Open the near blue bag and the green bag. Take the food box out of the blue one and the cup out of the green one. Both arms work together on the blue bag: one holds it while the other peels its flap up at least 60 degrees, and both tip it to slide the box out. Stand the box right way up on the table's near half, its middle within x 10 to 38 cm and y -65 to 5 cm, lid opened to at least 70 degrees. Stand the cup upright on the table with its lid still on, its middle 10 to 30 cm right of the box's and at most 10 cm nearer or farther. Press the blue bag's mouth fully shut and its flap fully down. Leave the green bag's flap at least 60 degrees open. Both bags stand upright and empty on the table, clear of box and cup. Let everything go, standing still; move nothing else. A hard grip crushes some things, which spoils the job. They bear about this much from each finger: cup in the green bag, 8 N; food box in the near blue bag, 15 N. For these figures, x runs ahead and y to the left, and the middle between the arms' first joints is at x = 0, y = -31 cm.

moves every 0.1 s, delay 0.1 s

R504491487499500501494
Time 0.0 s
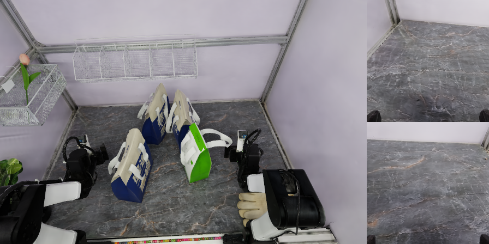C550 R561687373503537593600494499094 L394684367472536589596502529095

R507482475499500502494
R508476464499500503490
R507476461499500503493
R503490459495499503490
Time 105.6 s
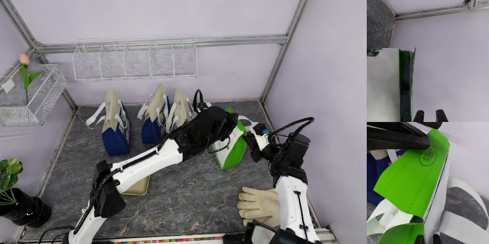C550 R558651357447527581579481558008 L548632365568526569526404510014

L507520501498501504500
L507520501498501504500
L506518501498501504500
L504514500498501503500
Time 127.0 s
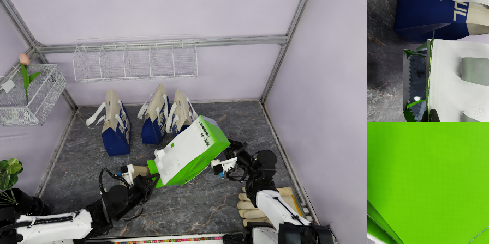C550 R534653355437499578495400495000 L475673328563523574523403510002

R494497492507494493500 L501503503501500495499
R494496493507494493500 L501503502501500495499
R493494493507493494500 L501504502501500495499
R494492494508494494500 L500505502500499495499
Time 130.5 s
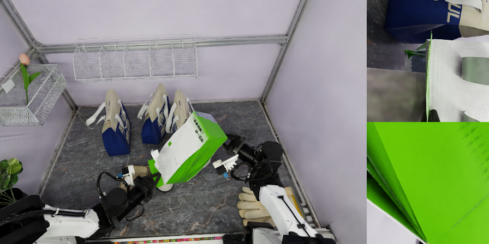C550 R530643352425497566480406474000 L475674329565514575513401507002

R498495498 L499506499
R498496499 L499506499
R499497499 L499505499
R499497499 L499505500
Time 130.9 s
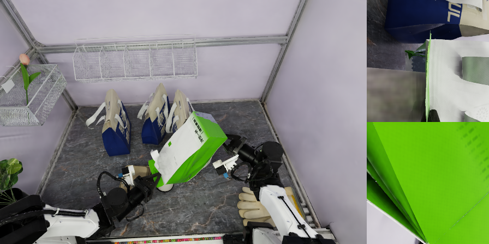C550 R530642351425497566480406473000 L475674329565514575514401507002

R499497499 L498505500
R499497499 L498504500
R499497499 L499504499
R499498500 L499504499
R499498500 L499504500
L498504500
L499504500
L499504499
L499504499
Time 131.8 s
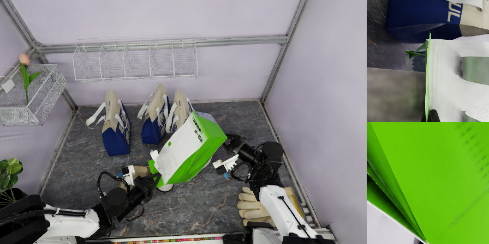C550 R530642351425496566481406473000 L476674329565514575514401507002

R512502505498503501500 L508500504
R525504511495506502500 L518497508
R535508515493509503500 L526495512
R538514517490509505500 L528495513
R538521516488508506500 L527497512
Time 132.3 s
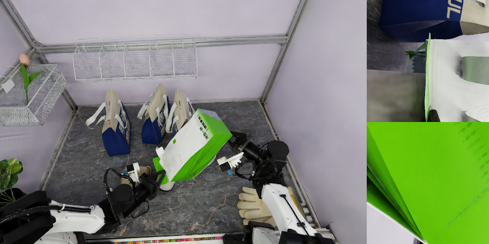C550 R536641354429496570480405475000 L481673331565515575515401507002

R538526516488507507500 L526496512
R537527516488507507500 L527495512
R536528515489506508500 L528493512
R536529514489506508500 L529490511502500496499
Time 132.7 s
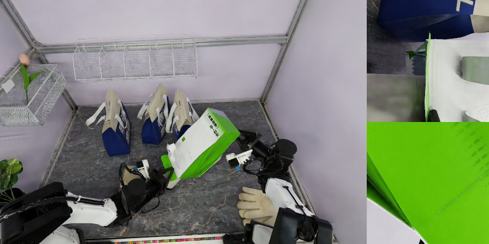C550 R547646359434499576483403484000 L489676336563520575519402510002

R536531514489506508500 L530488511502500496499
R536532513488507508500 L531485510503501495499
R536533513487508509500 L532482510503501494499
R536536512484509510500 L533481510503501493499
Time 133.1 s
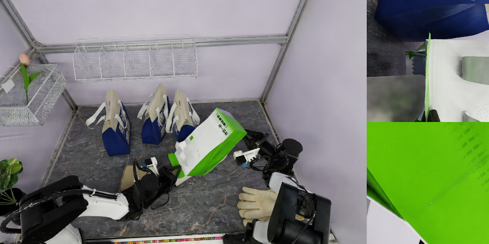C550 R557653364438501579488401492000 L496679340561525575524404512002

R536540512482510510500 L533479510504502492499
R536544511479511511500 L534477510504502491499
R535550511476512512500 L534475509504502491499
R529542507484514509500 L531460506504503491499
